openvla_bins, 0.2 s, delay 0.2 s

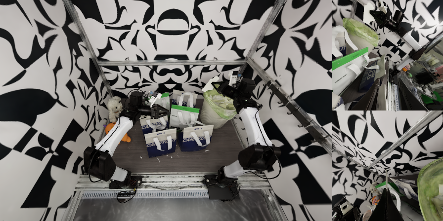R 298 -167 733, -58 -54 61, 60 22 77, 0. L 5 10 672, 99 9 8, 5 25 -97, 39. Camera 893, 1 -63 -78

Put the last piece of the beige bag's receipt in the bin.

150 137 145 105 148 132 0 115 136 127 128 120 117 134
